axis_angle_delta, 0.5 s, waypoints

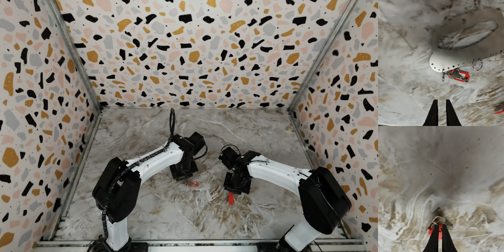R 223 -140 35, -1 -1 -100, -34 -94 1, 5. L 266 72 83, 4 -5 -100, 32 -94 6, 11. Camera -115 75 875, 64 -2 -77, -1 -100 2

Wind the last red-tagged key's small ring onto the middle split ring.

right position: -1.7 -0.4 3.1; rotation: -0.05 0.12 -0.99 0.9; gripper: 0.1
left position: 0.4 -0.7 1.0; rotation: -0.40 -0.61 -0.68 4.9; gripper: 0.0
